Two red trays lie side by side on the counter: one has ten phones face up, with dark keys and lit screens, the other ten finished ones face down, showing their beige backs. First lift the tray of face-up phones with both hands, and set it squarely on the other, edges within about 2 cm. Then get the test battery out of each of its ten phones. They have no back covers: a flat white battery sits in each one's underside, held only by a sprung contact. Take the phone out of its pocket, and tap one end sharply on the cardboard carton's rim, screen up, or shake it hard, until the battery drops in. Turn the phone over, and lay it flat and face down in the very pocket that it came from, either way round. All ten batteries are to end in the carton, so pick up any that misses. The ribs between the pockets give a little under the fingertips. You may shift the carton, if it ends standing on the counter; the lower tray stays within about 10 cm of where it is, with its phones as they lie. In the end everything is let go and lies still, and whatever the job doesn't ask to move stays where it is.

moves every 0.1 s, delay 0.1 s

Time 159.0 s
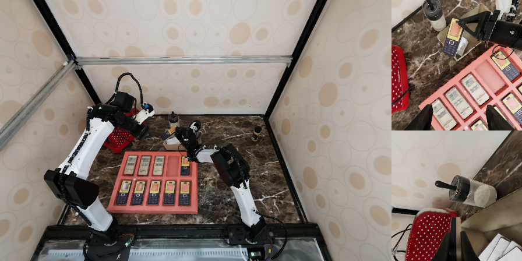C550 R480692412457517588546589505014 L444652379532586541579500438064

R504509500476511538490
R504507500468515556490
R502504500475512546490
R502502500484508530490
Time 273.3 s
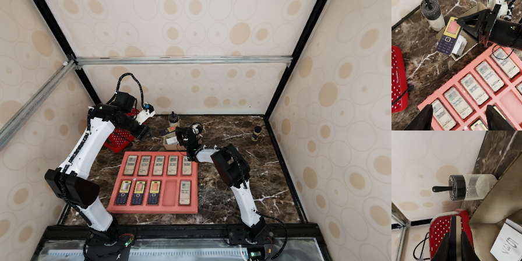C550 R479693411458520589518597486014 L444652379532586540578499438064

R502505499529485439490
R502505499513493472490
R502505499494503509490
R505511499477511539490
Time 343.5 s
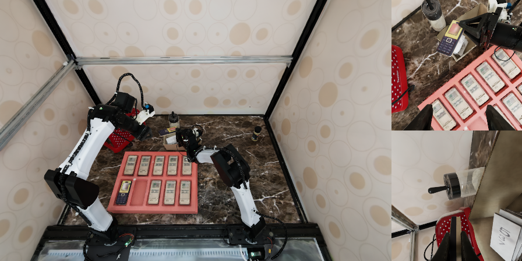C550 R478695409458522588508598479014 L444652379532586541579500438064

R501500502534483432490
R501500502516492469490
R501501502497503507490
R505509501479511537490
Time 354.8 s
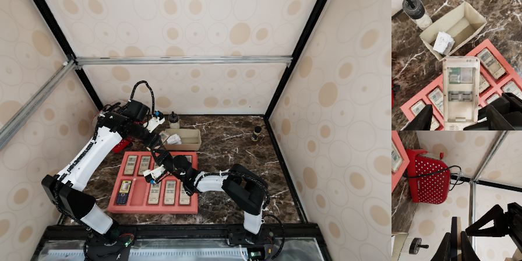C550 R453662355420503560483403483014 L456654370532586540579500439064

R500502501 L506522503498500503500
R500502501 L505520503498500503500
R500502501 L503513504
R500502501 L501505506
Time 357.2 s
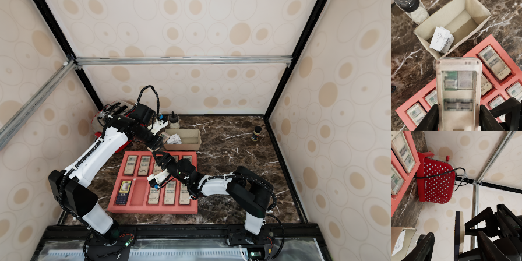C550 R458665350419506559481403484055 L458661371529588538579501439047

R531499505488503515500 L500497499
R529505514482504518500
R530508516480503520500
R530506515479502521500 L495510491499495500490
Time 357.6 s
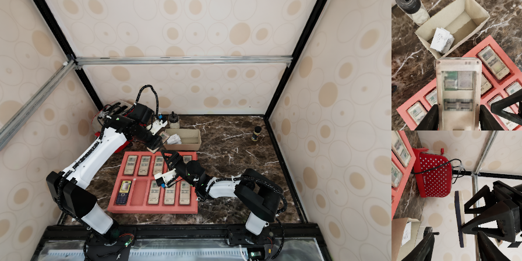C550 R468664352422502562492401494055 L457659371529587539579501439047

R530504514479501522500 L490519482498489500490
R529505515479501522500 L485526475497485500490
R527505516479501523500 L484525477498482500490
R520508518479501523500 L484525481499480499490
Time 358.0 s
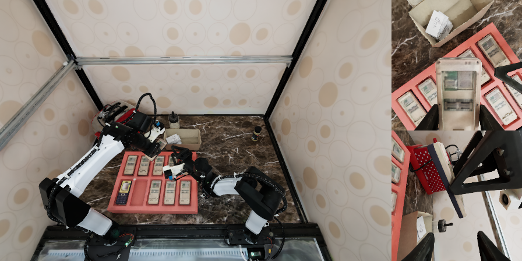C550 R477666360425500566510401513055 L454665362526589537583498445047

R513513521479500523500 L484527482499479499490
R506523524477500522500 L484528482499478499490
R503527528477500521500 L484527482500478500490
R502521531478501522500 L483527481500478500490
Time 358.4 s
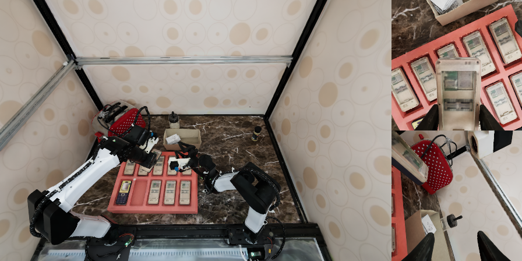C550 R482670368427499568530410530055 L448674353519591537592497461047

R502517532479501523500 L483527481500478500490
R503517532479502523500 L482528480499478500490
R503520531478502523500 L482528480499477500490
R503523531478502523500 L482527481498477500490
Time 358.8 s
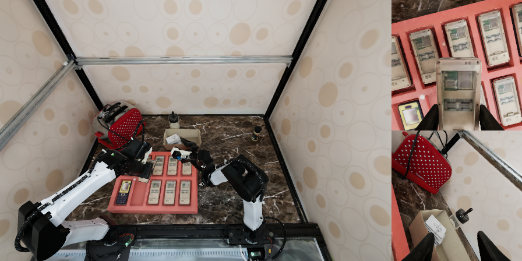C550 R483676379430498571548425545055 L443683344512592538598496479047

R503524531478501522500 L483525483498477501490
R503518521471500531500 L483524484499483501490
R503512510467499537500 L484523484500489501490
R501507502466498539500 L485521486501493502490
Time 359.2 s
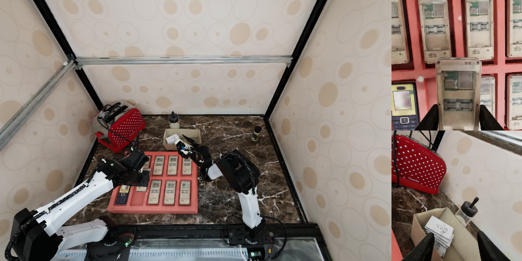C550 R485681389432497573564450557055 L438690336506593536600495496047

R501507501474498529500 L490514493502496502490
R501507501477498526500 L493512495501497502490
R501507501479499523500 L492512496501497502490
R500507501480499522500 L492513494501498503490
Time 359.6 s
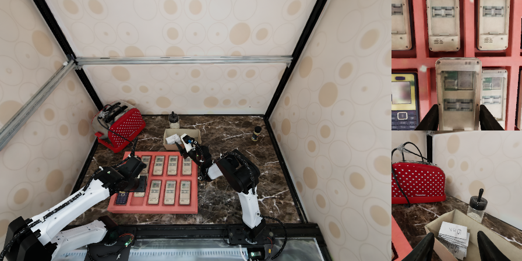C550 R486682389433495574574485566055 L436694332506593537600494499047

R501507501482499519500 L492512495501498503490
R502507502484499517500 L492511496501498503490
R502508501485499516500 L492511497500498503490
R501508501485499515500 L492511496500498503490
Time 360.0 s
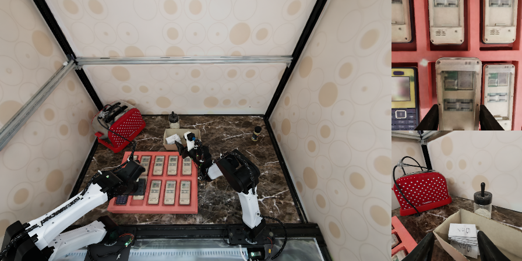C550 R486683390433495574574509567055 L435696329506593537600494500047

R501507501486499514500 L492510496500499503490
R501508501474499528500 L493508497500499503490
R501508501462498543500 L495507499500499503490
R501508501452498554500 L495506501500499503490
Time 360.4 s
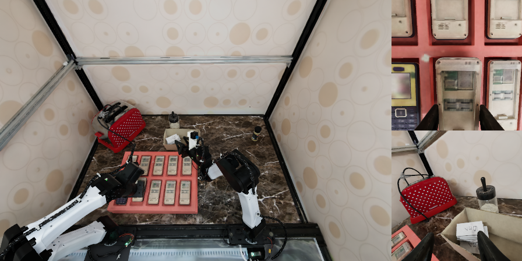C550 R486684390434494575569534564055 L434697328506592538600494500047

R501508501447498560500 L495506501500499503490
R501508501445498563500 L495506501500499503490
R501508501444498565500 L495506501500499503490
R502508502458498547500 L496505501500499503490
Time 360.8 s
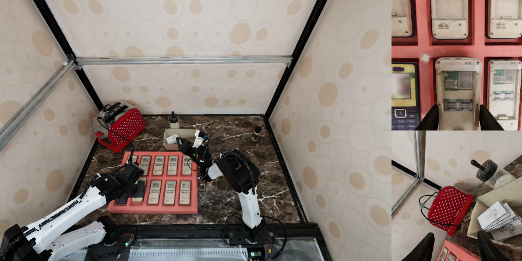C550 R485687389437494577533588534055 L433698328506592538600494500047

R502508502473499529500 L497503501
R502508502485500515500 L498502501
R501508501492500507500 L499502500
R501508501495500503500
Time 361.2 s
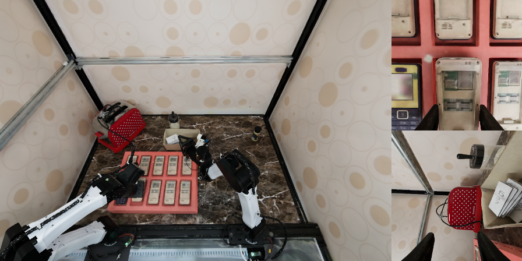C550 R484688388438495578503600509055 L433698328503592538600496501047

R502508502496500501500
R501508501
R501507501
R501506501
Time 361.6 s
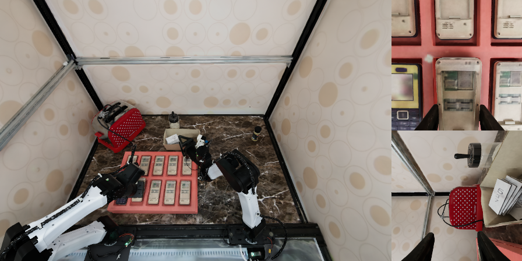C550 R484689388438496578500600505055 L433699328503592538600496501047

R501504501
R500502500
hold
hold
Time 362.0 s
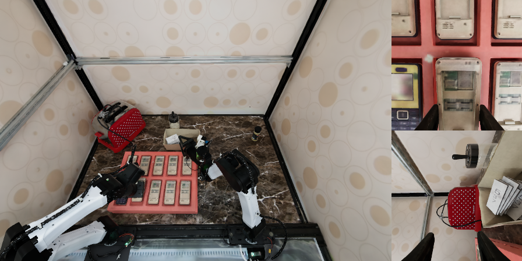C550 R484690388438497578500600504055 L433699328503592538600496501047

hold
hold
hold
L500500498
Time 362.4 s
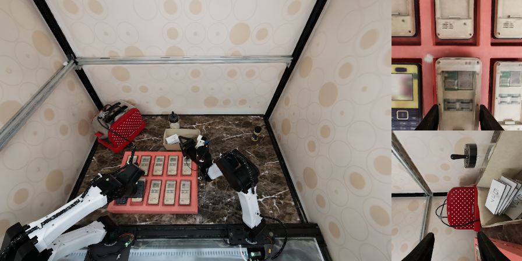C550 R484690388438498578501600504055 L433699328503592538600496501047

L500500497499500501490
L499500497
L498500497
L496507496495499503490
L495513494492500506490
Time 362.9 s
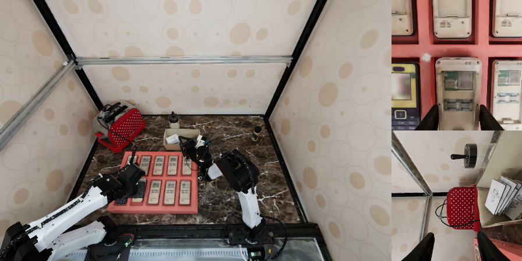C550 R484690388438498578501600504055 L433699328503593538600496500047

L495512495492500506490
L496506496495500503490
L497500497498500501514
L498498498500500500505
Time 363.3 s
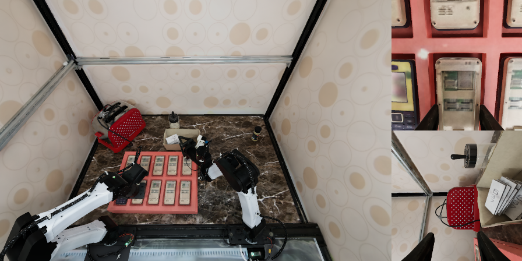C550 R484690388438498578501600504055 L433703327498595532600502501048

L499498498
L500498498
L500499498
L500500498
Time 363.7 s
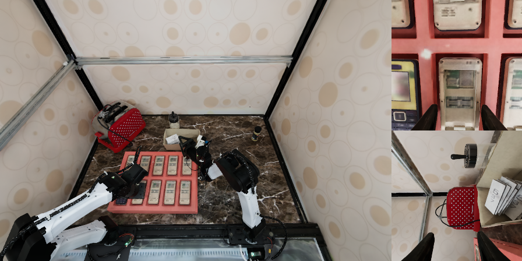C550 R484690388438498578501600504055 L432702327498595532600502501052

L500488498
L499475498
L486476500
L474483501501501499500
